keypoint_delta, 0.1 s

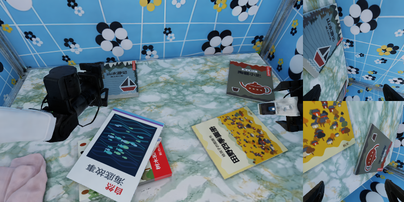R 379 452 359, -12 78 61, -7 -62 78, 93. L -171 398 448, 24 27 93, 2 -96 28, 93. Camera 542, -2 76 65, 100 3 0

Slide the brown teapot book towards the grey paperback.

R520494534503498513496481509 L488506524470510508475514493
